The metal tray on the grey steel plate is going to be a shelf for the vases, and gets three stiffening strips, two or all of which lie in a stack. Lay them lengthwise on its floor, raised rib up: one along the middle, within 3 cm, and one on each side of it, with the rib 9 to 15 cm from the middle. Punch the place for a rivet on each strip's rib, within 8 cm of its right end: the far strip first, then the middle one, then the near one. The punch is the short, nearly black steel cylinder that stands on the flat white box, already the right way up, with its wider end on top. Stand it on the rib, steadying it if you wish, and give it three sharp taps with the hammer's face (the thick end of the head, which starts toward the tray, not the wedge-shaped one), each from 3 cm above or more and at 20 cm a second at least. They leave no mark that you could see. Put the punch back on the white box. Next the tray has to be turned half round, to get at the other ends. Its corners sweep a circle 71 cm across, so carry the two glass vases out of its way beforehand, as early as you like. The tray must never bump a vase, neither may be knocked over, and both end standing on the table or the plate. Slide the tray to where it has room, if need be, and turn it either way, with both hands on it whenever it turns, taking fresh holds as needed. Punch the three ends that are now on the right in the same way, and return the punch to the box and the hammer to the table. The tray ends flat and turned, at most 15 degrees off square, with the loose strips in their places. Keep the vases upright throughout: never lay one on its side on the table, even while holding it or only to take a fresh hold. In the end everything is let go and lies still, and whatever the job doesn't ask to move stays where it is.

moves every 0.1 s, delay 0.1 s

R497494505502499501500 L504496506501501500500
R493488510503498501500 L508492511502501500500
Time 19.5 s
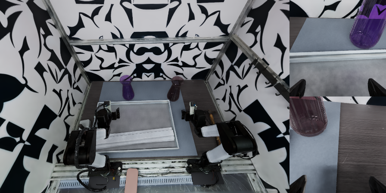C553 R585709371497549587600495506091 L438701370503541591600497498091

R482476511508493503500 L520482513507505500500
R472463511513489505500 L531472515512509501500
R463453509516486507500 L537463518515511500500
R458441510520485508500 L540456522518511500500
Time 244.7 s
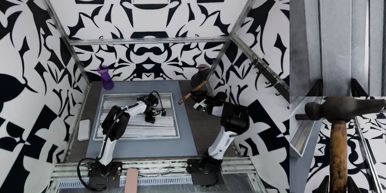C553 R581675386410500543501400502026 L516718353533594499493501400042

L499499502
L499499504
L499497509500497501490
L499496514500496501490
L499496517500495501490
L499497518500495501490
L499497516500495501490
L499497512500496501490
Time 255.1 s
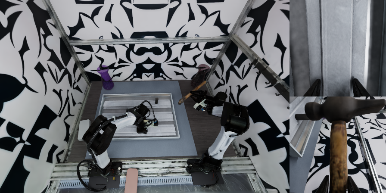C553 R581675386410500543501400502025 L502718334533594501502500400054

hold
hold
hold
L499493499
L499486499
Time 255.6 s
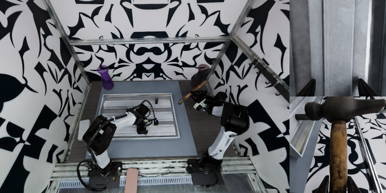C553 R581675386410500543501400502025 L502717334533594501503500400062

L500472501501496499500
L501461503502492498500
L507457519503482496488
L513459536504473495488
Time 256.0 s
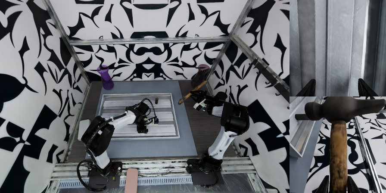C553 R581675386410500543501400502025 L502711335533594502507500400059

L519470553504468495493
L520481562503466495500
L521492567501467496500
L521493570502467496500
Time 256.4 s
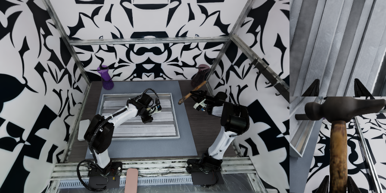C553 R581675386410500543501400502025 L510701351536592516534503406050

L523489572503468495500
L523487572504469495500
L520488565503470495500
L517490559502471496500
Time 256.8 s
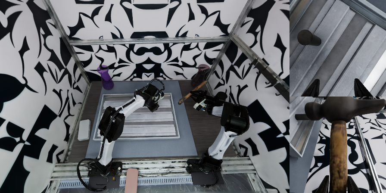C553 R581675386410500543501400502025 L519698375535589529561503420050

L510493545501476497500
L506494535501479498500
L501497521500485500500
L499497515500489500500
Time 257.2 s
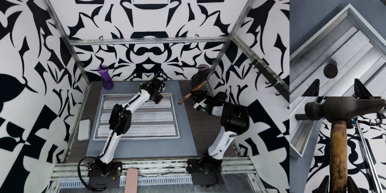C553 R581675386410500543501400502025 L525696390531587538577501436050

L498498508501493501500
L497499504501495501500
L497499504501496501500
L499498504502497501500
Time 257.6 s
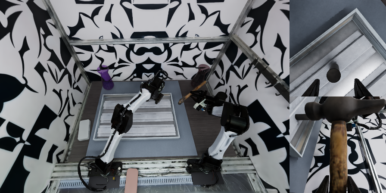C553 R581675386410500543501400502025 L525696391529588538580500440050

L500498505502498500500
L500498505503499500500
L501498504
L501498504
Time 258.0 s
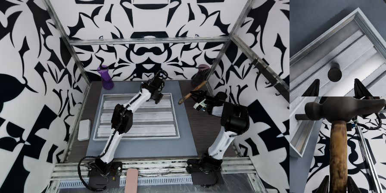C553 R581675386410500543501400502025 L524696391528588539581500442050

L501498503
L501499502
hold
hold
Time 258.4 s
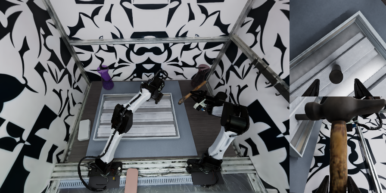C553 R581675386410500543501400502025 L525696392528587541581501442050

hold
hold
hold
L500498499
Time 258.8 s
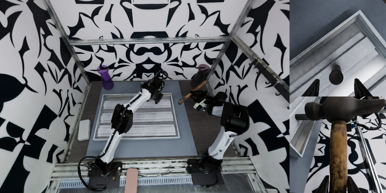C553 R581675386410500543501400502025 L525696392528587541581501442050

L500497499
L500497500
L501496500
L501496500
L501502502
L501508503500499500500
L501515503
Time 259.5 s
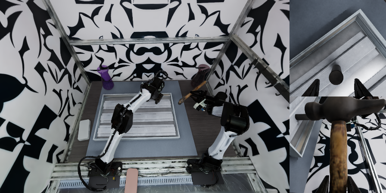C553 R581675386410500543501400502025 L525697392528587541581501442050

L500521502
L500524501
L500520502
L501514503
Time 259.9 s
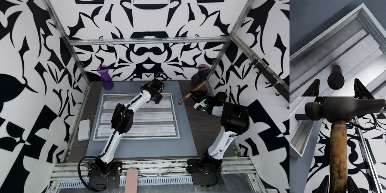C553 R581675386410500543501400502025 L524701392527587540581501442050

L501514503
L500514502
L500514502
L500514502
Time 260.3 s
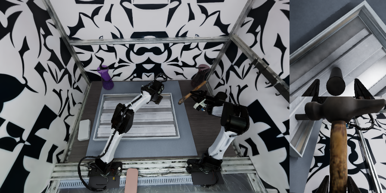C553 R581675386410500543501400502025 L525704392528587541581501442050

L500512501
L500509502
L500508501
L500508501
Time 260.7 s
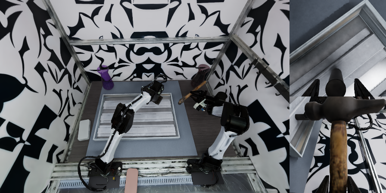C553 R581675386410500543501400502025 L525705393528587541581501442050

L499508501
L499508500
L499508500
L499508500
L499508500
L499507499
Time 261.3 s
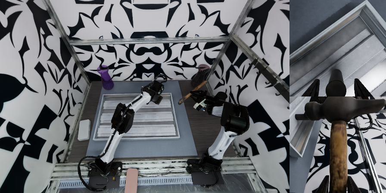C553 R581675386410500543501400502025 L525706393528587541582501442050

L499505500
hold
hold
hold
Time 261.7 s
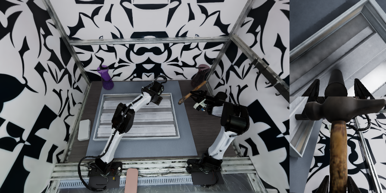C553 R581675386410500543501400502025 L525707393527587541582501442050

hold
hold
L500499500500500500460
L500499500501500500460
L500499500501500500480
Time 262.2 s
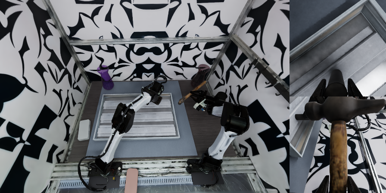C553 R581675386410500543501400502025 L525707393527587541582501443027

L500499500500500500488
L500499500500500500487
L500499500500500500487
L500491500
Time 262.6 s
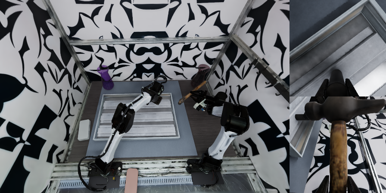C553 R581675386410500543501400502025 L525707393527587541582501443023

L500484500
L503472494500501500490
L507460490501503500490
L519462475502507498490
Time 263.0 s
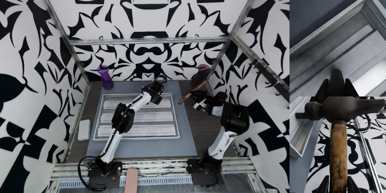C553 R581675386410500543501400502025 L524707392526588539582501443023

L528466460503510498490
L538470443503514497490
L544464438505516495490
L543459449507514492490
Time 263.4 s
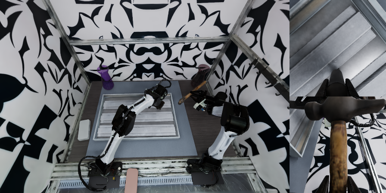C553 R581675386410500543501400502025 L529708378524592532577502436023

L539459460508512491490
L529468476508508491490
L521478486507506492490
L513487495506503492490
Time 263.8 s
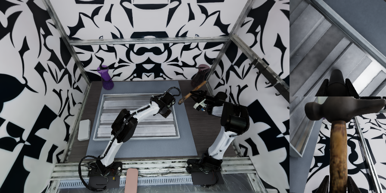C553 R581675386410500543501400502025 L539707363529591530568502426023

L511489500506502492490
L509494501505502494490
L508498501503502495490
L506497499502502497490
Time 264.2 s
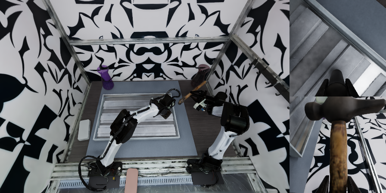C553 R581675386410500543501400502025 L540707363533588533567502426023

L504497497
L503497496
L502497496
L502497496
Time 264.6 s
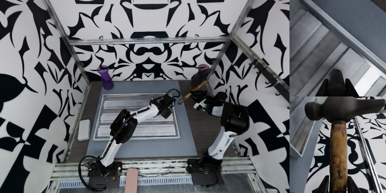C553 R581675386410500543501400502025 L541707364535587534567502426023

L503497496
L502497496
L502497496
L502497496
L502498496
L502498496
L502498496
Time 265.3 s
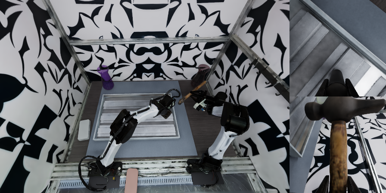C553 R581675386410500543501400502025 L541707364535587535567503426023

L502498497
L501498497
L501498498
L500498499
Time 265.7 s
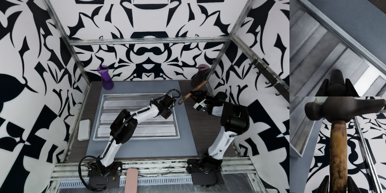C553 R581675386410500543501400502025 L541707363535587534567502425023

L499498499
L499498499
hold
L499498500
L499498500
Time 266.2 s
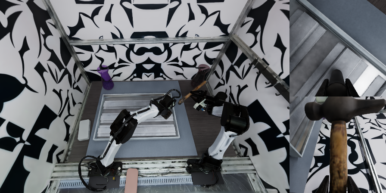C553 R581675386410500543501400502025 L541707363536587533566502425023

L499498501
L499498501
L499498502
L500498502
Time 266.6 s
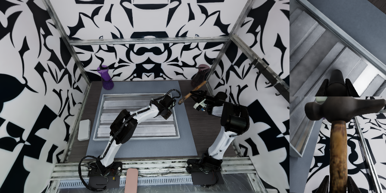C553 R581675386410500543501400502025 L541707362535587533566501425023

L500498502501499499529
L500498502501499499529
L500498502501499499520
L501499502
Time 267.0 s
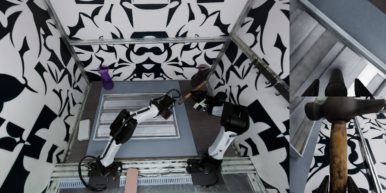C553 R581675386410500543501400502025 L541707362536587533566501425051

L500501502
L501501502
L499494501
L499485501
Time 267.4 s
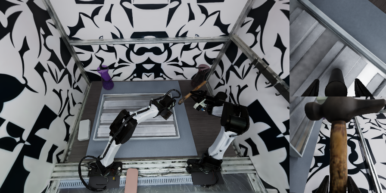C553 R581675386410500543501400502025 L541707362535588533566501425051

L495470497501500499505
L491457494501500499505
R493501497 L482462491502502497500
R486502494 L475473490504504495500
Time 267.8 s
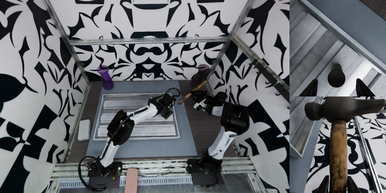C553 R581675386410500543501400502025 L539700361537587534566501425056

R469503487 L465490486504506494500
R455504481 L461502488505507493500
R450503480 L465502493507507492500
R454504482 L473497495509509491500
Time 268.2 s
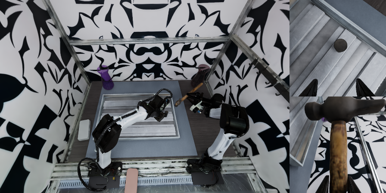C553 R572676381409500542501400503025 L526696353541585534564500423056

R471503491502504500490 L486491499509508491500
R482503496502505500490 L494491502508507492500
R493500501503505500490 L501494505506505495500
R498498502504504500490 L503498505504504497500
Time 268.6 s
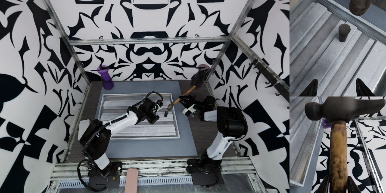C553 R560678376409501541502400506025 L519695351548580536560501420056

R500496501504503499490 L504499505502503498500
R499496499504501499490 L503500505502502498500
R499497498504501499490 L502501505
R499498498 L501501505
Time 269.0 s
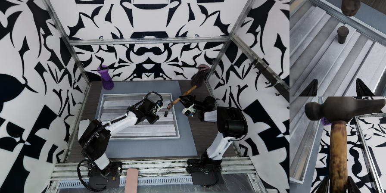C553 R561678377410500544502400504025 L519694351550578537558501419056

R498499499 L501501504
R498497499 L501502502
R498497499 L501503501
R499497499 L500503500
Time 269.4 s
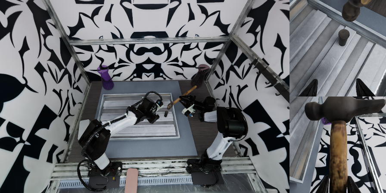C553 R561678377411500545501400503025 L520694352552577538557502418056

L500504500
L499504500
L499504500
L499504500
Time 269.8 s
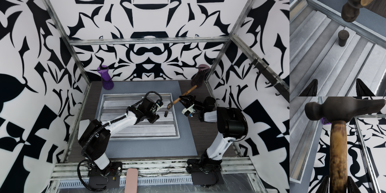C553 R560677377411500545501400501025 L520694352552577538557502418056

L500504499
L500503499
L500503500
hold
hold
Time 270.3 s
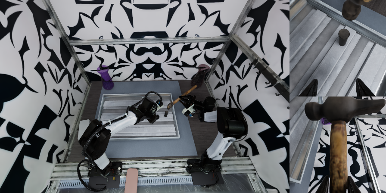C553 R560677377411500545501400501025 L520694352552577537557501418056

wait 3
R497501500
R495501499
R495500499
R498500500
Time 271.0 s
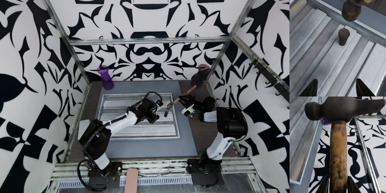C553 R559677377410500544501400502025 L520695352552577537557501418056

R500535501
R501571502
R501534502
R501478500496501501490
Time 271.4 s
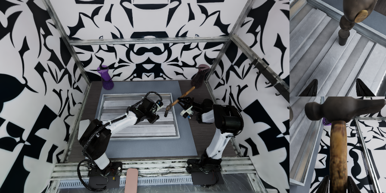C553 R559687377410500544501400502026 L520695352552577537557501418056

R500444499504500500490
R500454501507500499490
R500526503
R501588505490500501490
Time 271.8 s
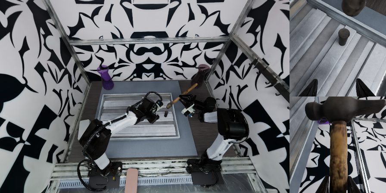C553 R559672375411497545500400493026 L520695352552577537557501418056

R501549504490500501490
R500481499494500501490
R500442499505499499490
R500453500507499499490
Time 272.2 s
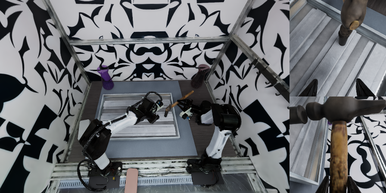C553 R559684376411500546502400505026 L520695352552577537557501418056

R500526503
R501590505490499501490
R501550503490500501490
R500481498494500500490
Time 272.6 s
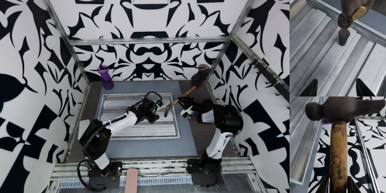C553 R559682377411498545501400497026 L520695352552577537557501418056

R499441498505499499490
R499452499507499499490
R500492502
R501520504490499500490
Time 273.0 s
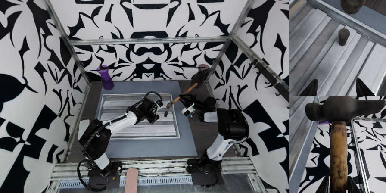C553 R559672376411496545501400493026 L520695352552577537557501418056

R501521504491499500490
R500518504493499500490
R501513503495500500490
R501506502
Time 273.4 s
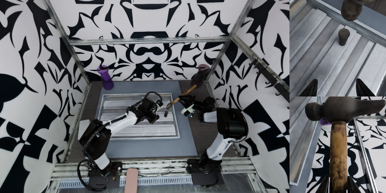C553 R559677376410499545501400501026 L520695352552577537557501418056

hold
R500497501
R500497501
R500497501
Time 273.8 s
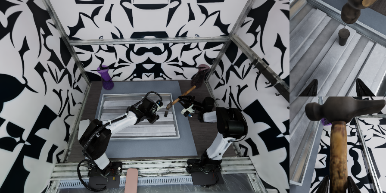C553 R559678376410500545501400503026 L520695352552577537557501418056

R500498501
R500498501
R500498501
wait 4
R505499506500499500490
R510498512500497500490
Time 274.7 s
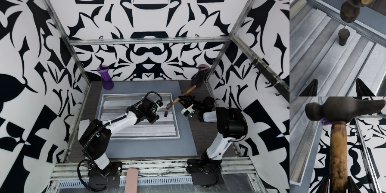C553 R559677377410500544501400502026 L520695352552577537557501418056

R516497521499494499490 L507500502499499502500
R523499526497492498490 L513501505497497503500
R527501529495492498490 L528501511495494506500
R527504529493492498490 L539502513493492508500
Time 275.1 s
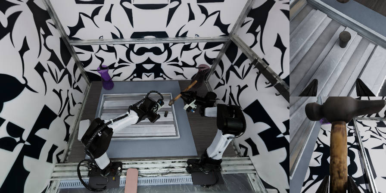C553 R564674385408500540499400497026 L522695354550578537558501419056

R523508524492492499490 L540508513492490510500
R520510519491493500490 L532515511490488512500
R514511511491494501490 L517529509491490511500
R509511506491495501490 L508538509493492509500
